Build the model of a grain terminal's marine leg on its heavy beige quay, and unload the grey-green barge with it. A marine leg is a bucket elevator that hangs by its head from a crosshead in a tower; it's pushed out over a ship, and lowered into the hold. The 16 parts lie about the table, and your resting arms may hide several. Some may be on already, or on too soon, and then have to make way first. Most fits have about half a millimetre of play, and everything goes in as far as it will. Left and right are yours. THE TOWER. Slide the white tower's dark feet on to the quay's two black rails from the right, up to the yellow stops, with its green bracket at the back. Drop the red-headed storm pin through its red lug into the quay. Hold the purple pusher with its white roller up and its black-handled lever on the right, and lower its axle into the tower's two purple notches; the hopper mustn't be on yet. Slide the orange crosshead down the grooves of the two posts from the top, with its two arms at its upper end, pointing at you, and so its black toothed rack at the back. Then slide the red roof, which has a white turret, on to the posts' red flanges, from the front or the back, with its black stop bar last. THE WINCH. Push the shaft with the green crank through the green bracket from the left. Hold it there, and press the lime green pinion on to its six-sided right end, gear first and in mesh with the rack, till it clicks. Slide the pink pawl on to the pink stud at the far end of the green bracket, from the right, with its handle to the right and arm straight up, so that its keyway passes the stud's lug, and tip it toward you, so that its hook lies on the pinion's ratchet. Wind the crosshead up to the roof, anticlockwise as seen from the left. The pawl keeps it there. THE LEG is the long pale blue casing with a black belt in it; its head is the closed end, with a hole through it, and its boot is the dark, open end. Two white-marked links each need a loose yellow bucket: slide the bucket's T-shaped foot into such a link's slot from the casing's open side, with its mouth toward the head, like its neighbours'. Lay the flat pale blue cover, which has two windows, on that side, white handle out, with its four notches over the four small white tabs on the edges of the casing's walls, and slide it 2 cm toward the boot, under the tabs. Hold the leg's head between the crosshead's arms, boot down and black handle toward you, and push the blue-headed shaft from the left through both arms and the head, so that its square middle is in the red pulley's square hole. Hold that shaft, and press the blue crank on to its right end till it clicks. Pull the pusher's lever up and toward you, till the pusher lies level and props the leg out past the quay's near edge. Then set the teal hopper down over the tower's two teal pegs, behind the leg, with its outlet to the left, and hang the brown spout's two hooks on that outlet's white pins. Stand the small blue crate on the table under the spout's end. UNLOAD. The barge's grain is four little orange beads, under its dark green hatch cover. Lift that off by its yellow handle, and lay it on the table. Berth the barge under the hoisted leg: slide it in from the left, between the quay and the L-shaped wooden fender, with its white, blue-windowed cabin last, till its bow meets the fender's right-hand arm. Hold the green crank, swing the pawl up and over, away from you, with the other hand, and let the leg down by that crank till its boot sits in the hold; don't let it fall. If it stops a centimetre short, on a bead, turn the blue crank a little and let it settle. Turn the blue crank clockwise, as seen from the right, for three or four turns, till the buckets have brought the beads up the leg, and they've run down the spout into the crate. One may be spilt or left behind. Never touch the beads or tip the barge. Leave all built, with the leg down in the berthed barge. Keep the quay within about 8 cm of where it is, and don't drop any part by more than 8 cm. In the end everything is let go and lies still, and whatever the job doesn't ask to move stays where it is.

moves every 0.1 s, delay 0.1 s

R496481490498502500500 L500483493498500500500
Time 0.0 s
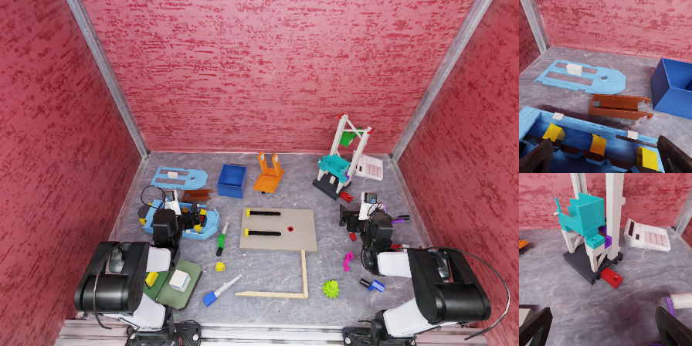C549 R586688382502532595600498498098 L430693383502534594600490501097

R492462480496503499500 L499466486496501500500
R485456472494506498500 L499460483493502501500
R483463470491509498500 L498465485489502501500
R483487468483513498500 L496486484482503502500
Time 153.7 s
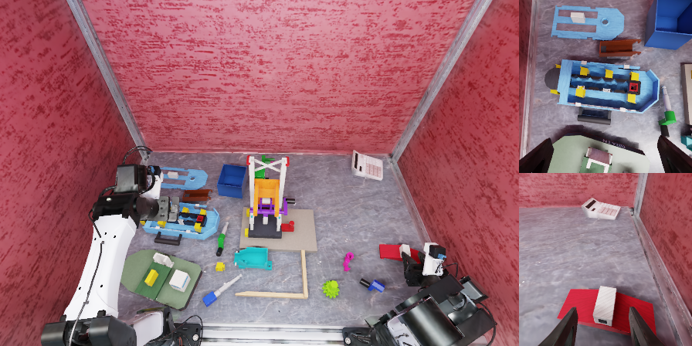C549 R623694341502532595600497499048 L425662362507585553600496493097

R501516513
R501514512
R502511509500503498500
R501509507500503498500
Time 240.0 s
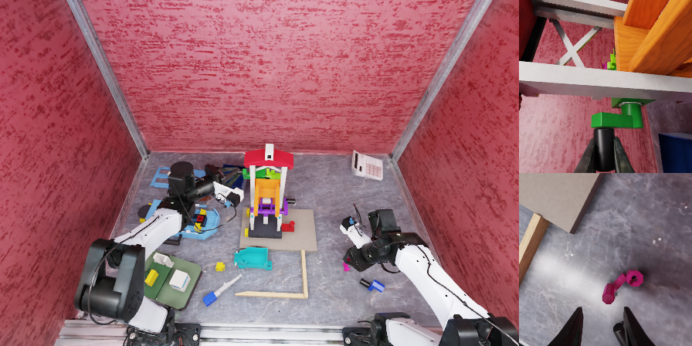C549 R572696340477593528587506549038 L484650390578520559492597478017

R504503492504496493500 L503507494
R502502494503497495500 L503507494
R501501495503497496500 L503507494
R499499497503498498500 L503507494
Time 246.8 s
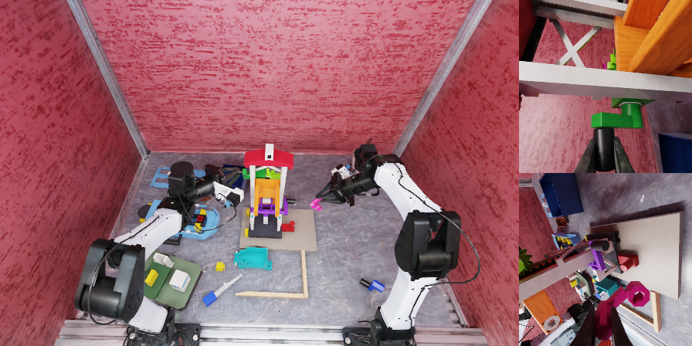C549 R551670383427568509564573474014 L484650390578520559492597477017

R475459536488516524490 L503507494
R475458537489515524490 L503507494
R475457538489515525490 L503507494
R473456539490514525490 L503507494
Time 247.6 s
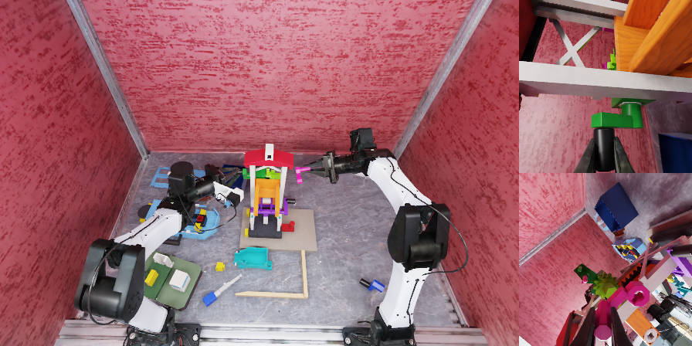C549 R542656402411540523518575436013 L484650390578520559493597477017

R486472521497506514490 L503507494
R487472518499504512490 L503507494
R485477514502503510490 L503507494
R483482511503501508490 L503507494
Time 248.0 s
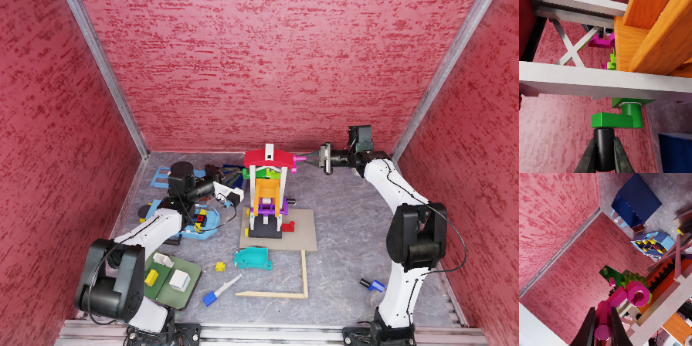C549 R539652408409532528503571429013 L484650390578520559493597477017

R485486508504500506490 L503507494
R486485507505500504490 L503507494
R488487507506500503490 L503507494
R488489507506500502490 L503507494
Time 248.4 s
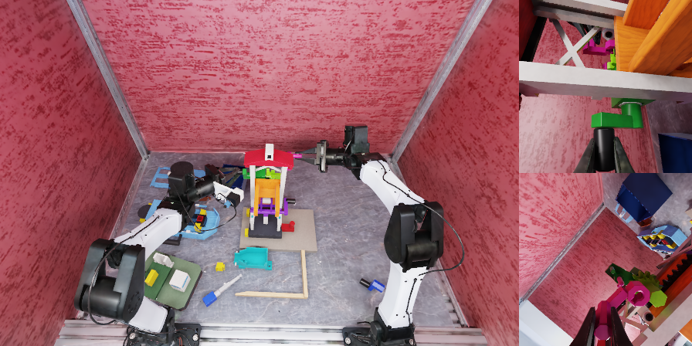C549 R535651409408528528499569427013 L484650390578520559493597477017

R487490507507500502490 L503507494
R487491507507500501490 L503507494
R490490506507500501490 L503507494
R493490506507500501490 L503507494
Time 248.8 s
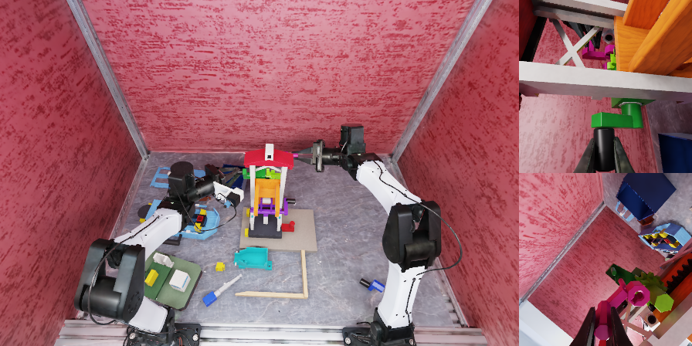C549 R533651409408528528499569427013 L484650390578520559493597477017

R496489507507500502490 L503507494
R496489507507500502490 L503507494
R496489506507500502490 L503507494
R497490506507500501490 L503507494
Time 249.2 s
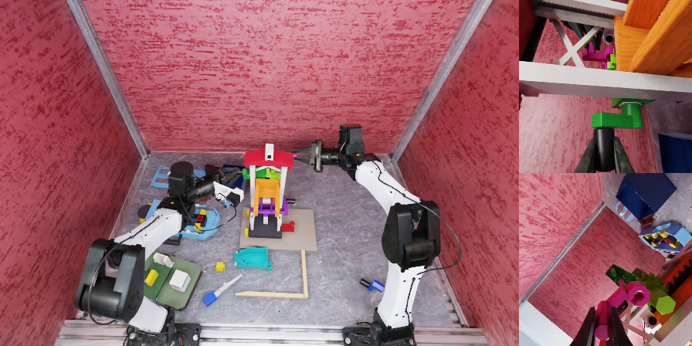C549 R532651409408528528499568427013 L484650390578520559493597477017

R497490505507500501490 L503507494
R497492504505500501490 L503507494
R498493503504500501490 L503507494
R499495501 L503507494
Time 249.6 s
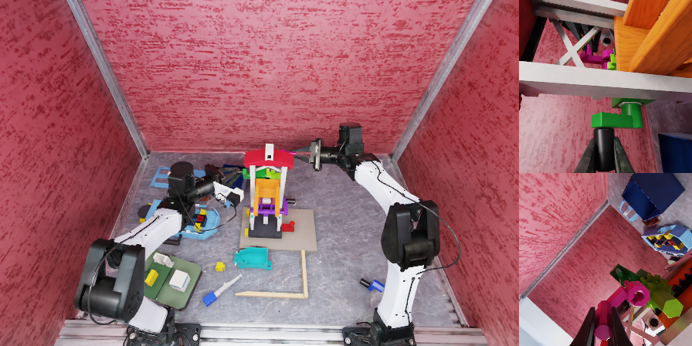C549 R531650410408526529498571430013 L484650390578520559493597477017

R500496501 L503507494
R500498500 L503507494
L503507494
L503507494
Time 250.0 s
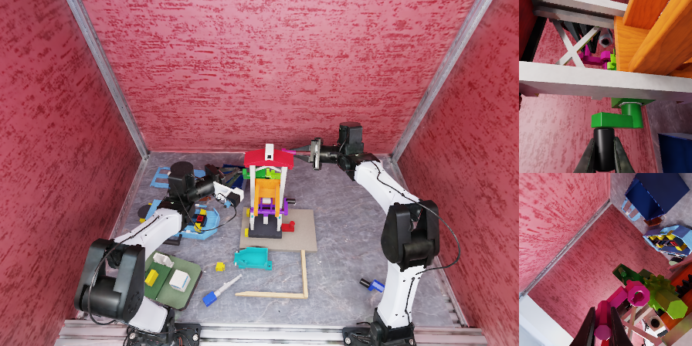C549 R531649410408525530498573431014 L484650390578520559493597477017

L503507494
L503507494
L503507494
L503507494
L503507494
L503507494
L503507494
L503507494
L503507494
L503507494
L503507494
L503507494
R497499500500499500490 L503507494
R494499500499498500490 L503507494
R495499500 L503507494
R497504500 L503507494
R497506499 L503507494
R497506499 L503507494
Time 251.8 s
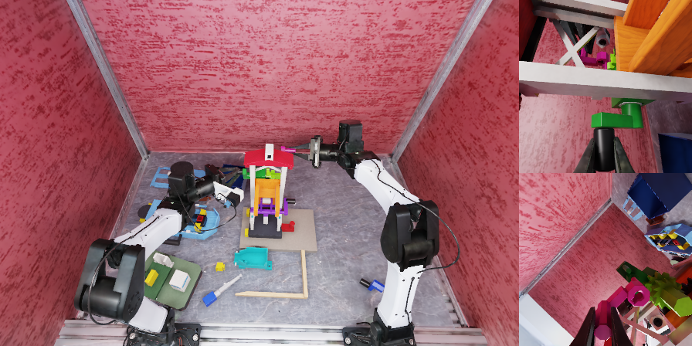C549 R530647411408525530498573432014 L484650390578520559493597477017

R497506499 L503507493
R497506499 L503507494
R497506499 L503507494
R497506499 L503507494
R497505499 L503507494
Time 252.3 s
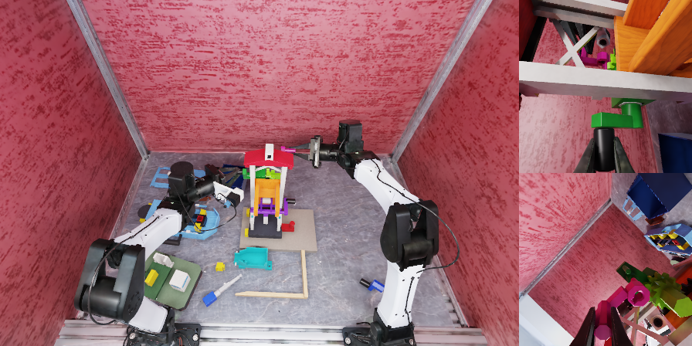C549 R530647411408525529498573431014 L484650390578520559493597477017

R497503498 L503507494
R499501498 L503507494
R502498499 L503507494
R502498499 L503507494
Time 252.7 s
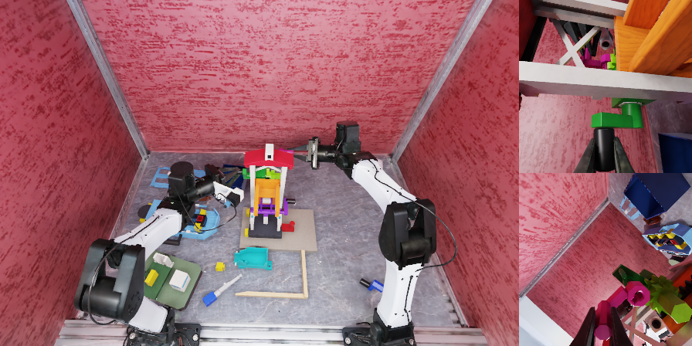C549 R529649411407525528499572431014 L484650390578520559493597477017

R502498499 L503507493
R502498499 L503507494
R502498499 L503507494
R502498499 L503507494
R502498499 L503507493
R501498498 L503507494
R501498498 L503507494
R500499498 L503507494
R500499498 L503507494
L503507494
L503507494
L503507494
R500499499 L503507493
R499499499 L503507494
R498499499 L503507494
R498499499 L503507494
L503507494
L503507493
L503507494
R499498499 L503507494
R499499500 L503507493
L503507494
L503507494
L503507494
L503507494
L503507493
R498499500 L503507494
R497499500 L503507494
R496499500 L503507494
R495499500 L503507494
R493499500 L503507494
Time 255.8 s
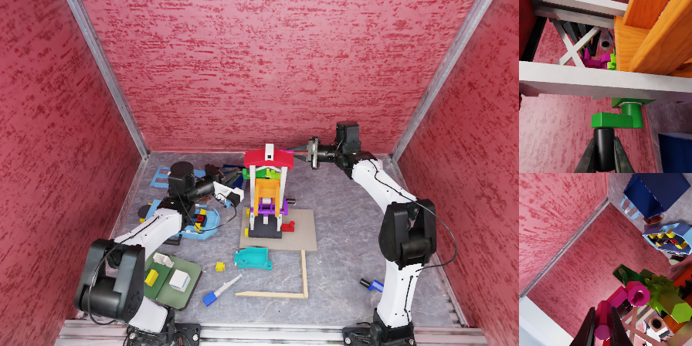C549 R529649411407525528498571430014 L484650390578520559493597477017

R490499500 L503507494
R492499500 L503507494
R491499500 L503507494
R491499500 L503507494
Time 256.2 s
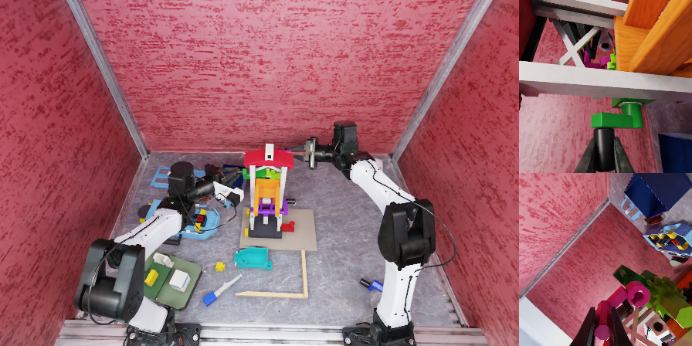C549 R527649411408526529498572430014 L484650390578520559493597477017

R491499500 L503507494
R490499500 L503507494
R489499500 L503507494
R490499500 L503507494
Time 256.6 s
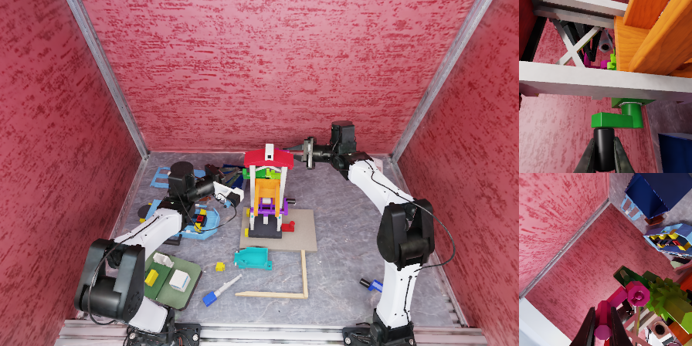C549 R525649411408526529498572431014 L484650390578520559493597477017

R492499500 L503507494
R494500501 L503507494
R495499501 L503507494
R495499501 L503507494
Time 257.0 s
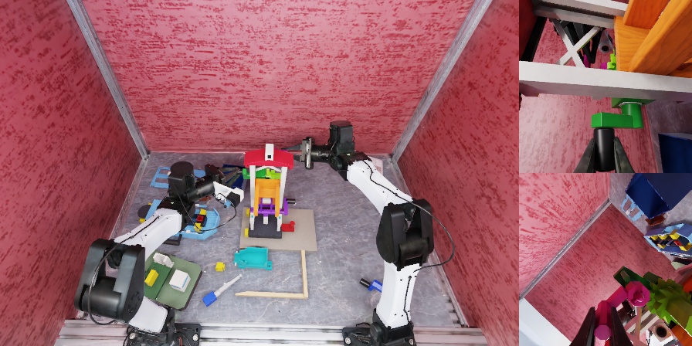C549 R524649411408526530498572431014 L484650390578520559493597477017

R495499501 L503507494
R496500500 L503507494
R497499500 L503507494
L503507494
R500498498509499501490 L503507494
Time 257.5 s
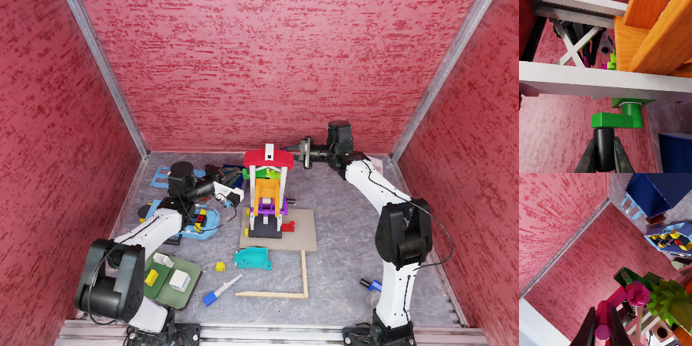C549 R523649411408526529498572430014 L484650390578520559493597477017

R502497495517499501490 L503507494
R502497493524499500490 L503507493
R501496491529501499490 L503507493
R501496491531502498490 L503507494
R501497490531502498490 L503508494
